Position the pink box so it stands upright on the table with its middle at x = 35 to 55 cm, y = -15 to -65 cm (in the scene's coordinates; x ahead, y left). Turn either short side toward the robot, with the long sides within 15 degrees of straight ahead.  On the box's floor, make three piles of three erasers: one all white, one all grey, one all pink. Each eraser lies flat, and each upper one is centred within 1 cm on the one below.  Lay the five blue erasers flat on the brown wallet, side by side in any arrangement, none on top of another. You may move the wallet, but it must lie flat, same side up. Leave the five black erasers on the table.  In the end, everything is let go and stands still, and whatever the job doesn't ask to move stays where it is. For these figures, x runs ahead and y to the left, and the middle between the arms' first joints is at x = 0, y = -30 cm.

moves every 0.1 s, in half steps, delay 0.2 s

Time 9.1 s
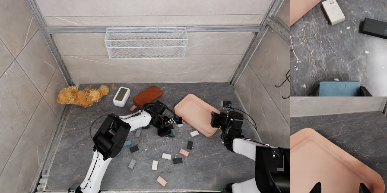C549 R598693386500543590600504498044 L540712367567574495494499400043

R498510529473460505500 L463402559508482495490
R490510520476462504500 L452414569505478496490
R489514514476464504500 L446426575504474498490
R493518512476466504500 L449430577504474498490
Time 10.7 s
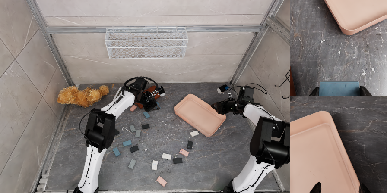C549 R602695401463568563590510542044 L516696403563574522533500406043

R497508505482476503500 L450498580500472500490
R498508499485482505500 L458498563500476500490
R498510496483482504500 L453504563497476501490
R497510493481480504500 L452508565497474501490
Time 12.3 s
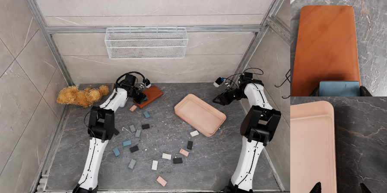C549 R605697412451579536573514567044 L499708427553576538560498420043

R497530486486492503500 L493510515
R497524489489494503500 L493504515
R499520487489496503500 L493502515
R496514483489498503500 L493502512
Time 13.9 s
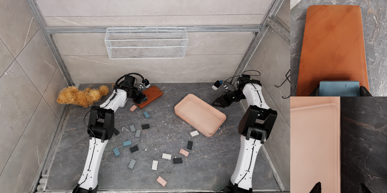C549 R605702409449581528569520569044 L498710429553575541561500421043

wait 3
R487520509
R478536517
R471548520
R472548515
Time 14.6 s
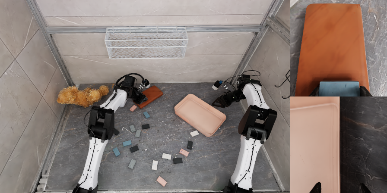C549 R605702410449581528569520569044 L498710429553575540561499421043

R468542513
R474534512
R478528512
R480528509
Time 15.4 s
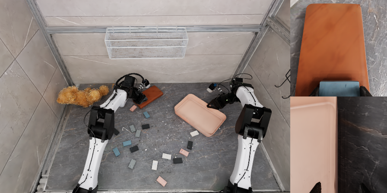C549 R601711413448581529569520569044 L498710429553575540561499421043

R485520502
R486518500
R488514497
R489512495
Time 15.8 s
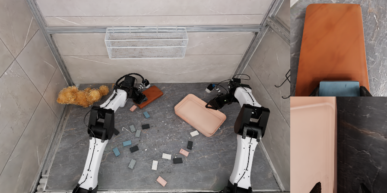C549 R599713414448581529569520569044 L498710429553575540561499421043

R489512495
R490510496
R491506499
R496504500
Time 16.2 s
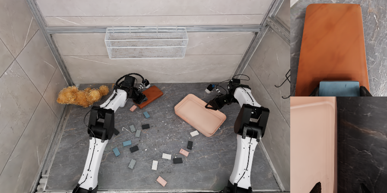C549 R599714414448581528569520569044 L498710429553575540561499421043

hold
hold
hold
hold
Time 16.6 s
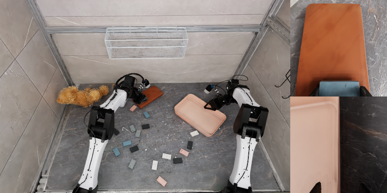C549 R598715414448581528569521569044 L498710429553575540561499421043

hold
R503498499501500498460 L494502501501498503490
R502498501500500500460 L490506505501496506490
R500496500500500500478 L491506504501496506515
R500494500 L493504503500496504515
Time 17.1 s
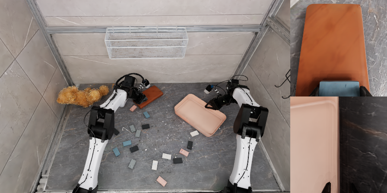C549 R598715414448581528570521569012 L498710429553575541561500421043

R499492502 L496502502499498502511
R499492502
R499492502 L499480502503500499500
R499492502 L499462502507500500500
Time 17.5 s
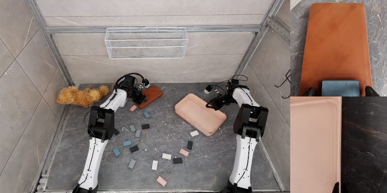C549 R598715414449581528570520569002 L497710430551575542562501422057

R499464502 L496428500508500498500
R499434502 L492396497511498497500
R497414501 L487388487510496499500
R494412494499502502498 L481386481510494499500
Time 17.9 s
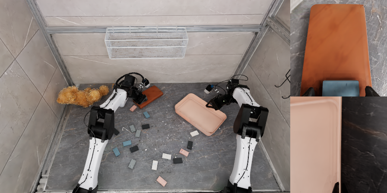C549 R598713414449581528570520569002 L497709430551575541562501422057

R487436480496508502498 L466400460509486501508
R478456472493514503498 L453430440503480502508
R470466469496520502498 L443454429501476503505
R466456479506522499498 L441456439506472501500
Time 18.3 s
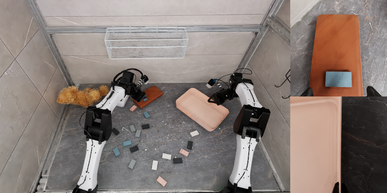C549 R598704414449581529571520568002 L495699425549576543564502424062

R469450493513522499498 L446454454510474499500
R469450500517526496498 L446454454512472500500
R469456500517530496498 L444456453512472500500
R470462495515530498498 L447460453510474499500
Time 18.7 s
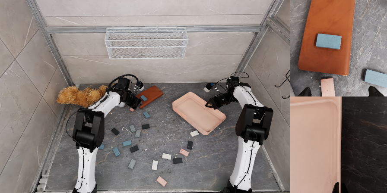C549 R592705407452583529577525558002 L486699411541580544573501432065

R467462496515532498498 L445466452510472499500
R466460498517536499498 L442470449509472501500
R469458500518536497498 L446478447507474500500
R465458499518536497498 L446480447507474500500
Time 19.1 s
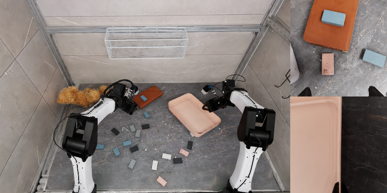C549 R587705402457584533584524549002 L479699402535581547580501439065

R464456501520538498498 L444484446507472500500
R468458501520536498498 L448486448507474500500
R465460499519538500498 L445488444506472501500
R465460499520538498498 L444490443506472501500
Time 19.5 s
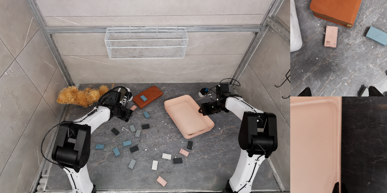C549 R580706396464585538591523535002 L472701391528583549586501449065

R467460500520538498498 L447492445504474500500
R465458499520538498498 L445496444504472500500
R464456501522540499498 L445498442504472500500
R468458501522540499498 L447500441504474500500
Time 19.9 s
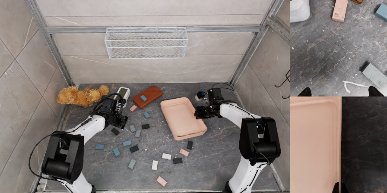C549 R572706390473586543596521520002 L464703380520584550592501460065

R465458499522540502498 L446500440503474499500
R464458501522540502498 L444502439503472499500
R467458503522538502498 L447504441503474499500
R471460508522536502498 L446506435502474501500
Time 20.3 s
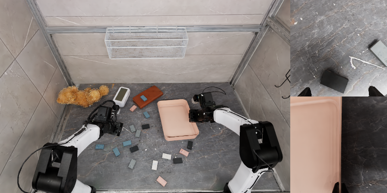C549 R565706385480587546598519507002 L457705371515585550595501469065

R478464509524534503498 L445510433500474500500
R484466514524530503498 L447512434500474500500
R491480518524524503498 L448514432497476501500
R496486526524518503498 L453516435497478501500
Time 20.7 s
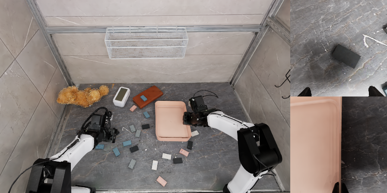C549 R559707381487587547598517495002 L450706361510585551598500481065

R498492529524514503498 L457516440494480501500
R498492529524510503498 L465516447494482501500
R495488530522508502498 L474512462496488502500
R495494530519506503498 L479514466497490501500
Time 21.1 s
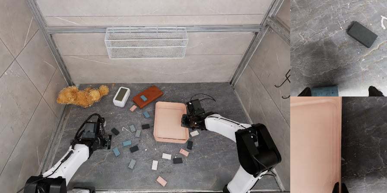C549 R558710380491586549598517489002 L444708353505586551600500491065

R497498531519506503498 L481514469497492501500
R496504528518504502498 L483514470499492502500
R498506525516504501498 L484512473499492502500
R497502527518504502498 L485512474499492502500
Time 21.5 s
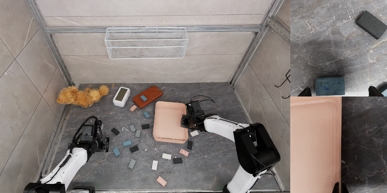C549 R558712381491586551598518488002 L441709350503587549600500495065

R498502525516504501498 L484512476499492502500
R499506521514504500498 L484512476499492502500
R500506519513504501498 L486510477499494502500
R502504515512504500498 L488508481
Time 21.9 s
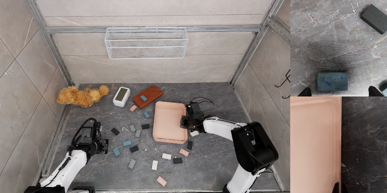C549 R558714382490584553598519488002 L440711348502587549600499497065

R501502513510504499498 L491506485
R503502511507504500498 L492508486
R503500511507504500498 L492506486
R504500509507504500498 L492508486
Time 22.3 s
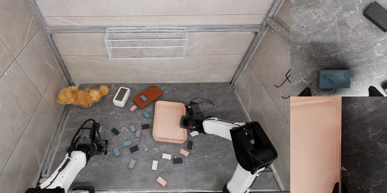C549 R558715383490583555597519489002 L439711347502587549600499498065

R502500508507504500498 L495504490
R503498507506502499498 L497502493
R501498506
R501496506
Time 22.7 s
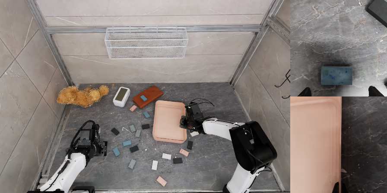C549 R558715383490582556597520488002 L439712345501587549600500499065

R500496504
R499496502
R499496502
R499496502
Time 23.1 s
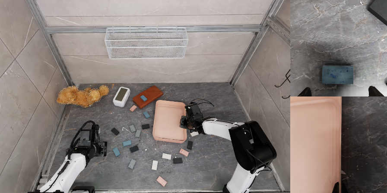C549 R558715384491582557597519488002 L438712345500587549600500499065

R499496502
R499496502
R499496502
R499496502
R499496502
R499496502
R499496502
R499496502
R499496502
R499496502
R499496502
R499496502
R499496502 L497510505
R499496502 L494520510
R499496502 L494524513
R499496502 L494522517
R499496502 L496514521506504499500
R499496502 L497510524507504500500
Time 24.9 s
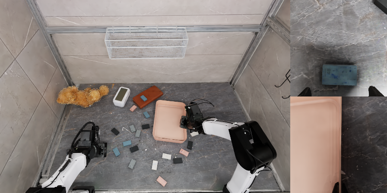C549 R558715384491582557597519488002 L438715344500589546600500500065

R499496502 L500512523506504499500
L502514523504504500500
L503510521504504500500
L502506515504504500500
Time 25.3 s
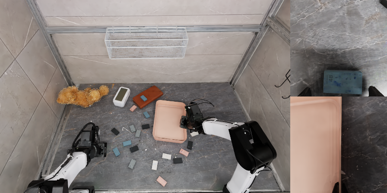C549 R558715384491582557597519488002 L437717346499588547600501501065

L502500515506504499500
L503500511
L504500509
L502502508
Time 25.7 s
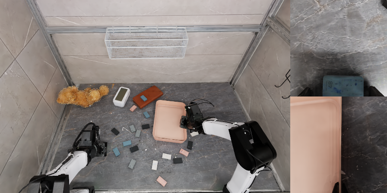C549 R558715384491582557597519488002 L437718347499588548600500501065

L503502507
L501500506
hold
hold
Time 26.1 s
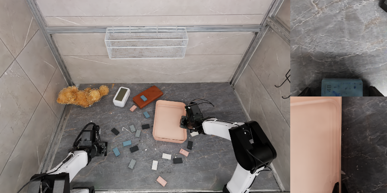C549 R558715384491582557597519488002 L437719348500588548600500499065

hold
hold
R499498502500500500528 L498500499499500502466
R499498502500500500528 L498500499499500502466
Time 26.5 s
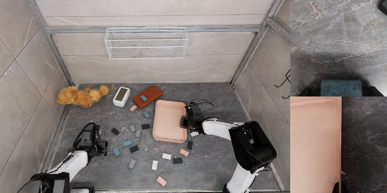C549 R558715384491582557597519488002 L437719348501587549600500499065

R500500500500502500519 L498500499500500500482
R503508495 L498500499499498502489
R507490474495500497500 L499492502502498501489
R510466454495500497500 L500484504506498501489
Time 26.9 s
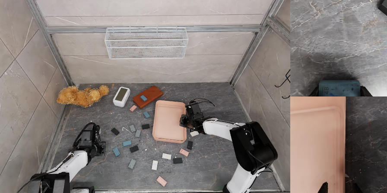C549 R557713385490580559597521489029 L437719348501587549600500499043

R511458448495500497500 L500482507507500500490
R510466454490502496500 L501460503507500500490
R512490462485502493500 L501440498507500500490
R511494467482502491515 L513438517504506500490
